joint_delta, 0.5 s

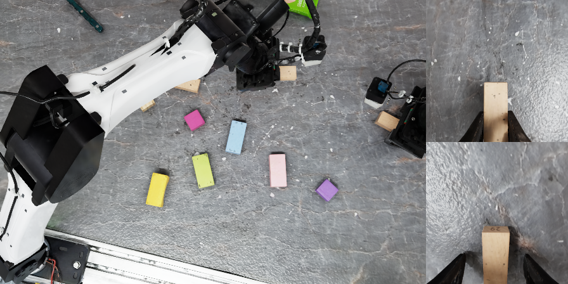R joints -4 116 78 -50 -10 -78, 381 -305 16, 4 16 -99, 96 -28 0, 65. L joints -35 132 106 -40 18 38, 420 -47 53, 15 -48 -87, -97 -24 -4, 23. Camera 141 0 755, 17 4 -98, 23 -97 0

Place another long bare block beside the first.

R500500500500500500499 L478616645412559609477
